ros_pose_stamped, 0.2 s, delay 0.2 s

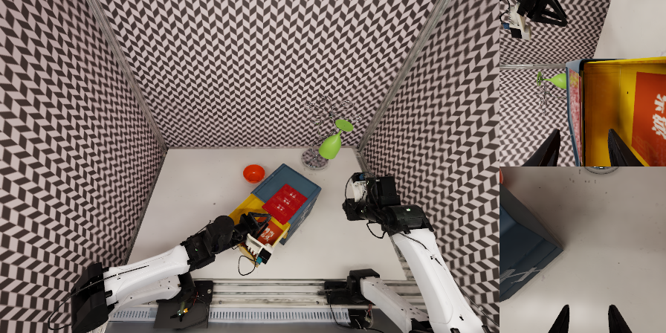R 234 -284 232, 56 6 -83, 9 -100 -1, 30. L 179 12 233, 49 -84 -24, -17 17 -97, 41. Camera -113 55 889, 63 2 -78, 1 -100 -2
right_pose: {position: {x: 0.2345, y: -0.2836, z: 0.2318}, orientation: {x: -0.955, y: -0.040, z: -0.293, w: 0.018}}
right_gripper: {position: 0.0299}
left_pose: {position: {x: 0.1789, y: 0.0119, z: 0.2330}, orientation: {x: -0.229, y: 0.752, z: -0.601, w: 0.145}}
left_gripper: {position: 0.0407}

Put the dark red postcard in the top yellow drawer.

right_pose: {position: {x: 0.2346, y: -0.2835, z: 0.2319}, orientation: {x: -0.955, y: -0.041, z: -0.294, w: 0.018}}
left_pose: {position: {x: 0.1999, y: -0.0064, z: 0.2316}, orientation: {x: -0.230, y: 0.754, z: -0.598, w: 0.145}}
left_gripper: {position: 0.0404}
